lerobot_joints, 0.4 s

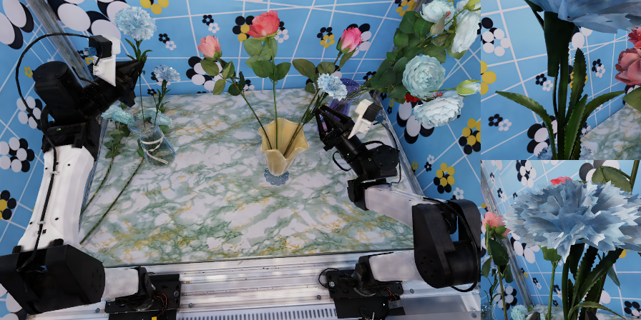R joints 5 81 29 76 -29 33, 372 -198 307, 77 54 35, 64 -69 -34, 28. L joints 6 81 80 1 41 10, 438 244 427, 82 -57 -2, -56 -81 -18, 4. Camera -88 29 827, 53 -1 -85, -5 -100 -2
{"right_j1.pos": 4.6, "right_j2.pos": 81.2, "right_j3.pos": 28.5, "right_j4.pos": 76.2, "right_j5.pos": -29.2, "right_j6.pos": 33.4, "right_grip.pos": 30, "left_j1.pos": 6.4, "left_j2.pos": 81.4, "left_j3.pos": 79.8, "left_j4.pos": 1.0, "left_j5.pos": 41.0, "left_j6.pos": 10.5, "left_grip.pos": 4}

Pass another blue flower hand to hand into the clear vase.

{"right_j1.pos": 6.6, "right_j2.pos": 83.3, "right_j3.pos": 33.0, "right_j4.pos": 72.8, "right_j5.pos": -26.1, "right_j6.pos": 31.3, "right_grip.pos": 30, "left_j1.pos": 9.9, "left_j2.pos": 87.6, "left_j3.pos": 71.7, "left_j4.pos": 8.8, "left_j5.pos": 41.6, "left_j6.pos": 3.0, "left_grip.pos": 0}
